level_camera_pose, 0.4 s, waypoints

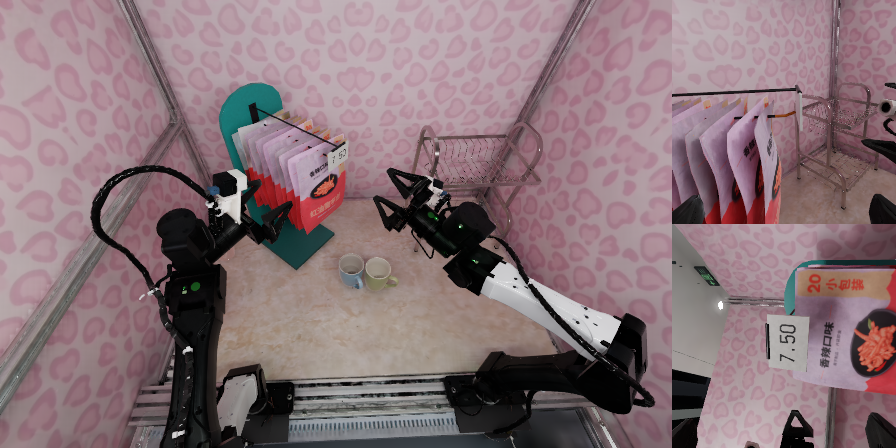R 109 416 471, -69 -25 68, -18 97 18, 93. L -134 393 422, 65 -11 76, 76 4 -65, 93. Camera 870, 0 75 66, 100 0 0
R527604368431475568482597518093 L467598356565489576576504435093

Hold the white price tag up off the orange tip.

R527604368431475568482597518094 L466606357564497577577493436093
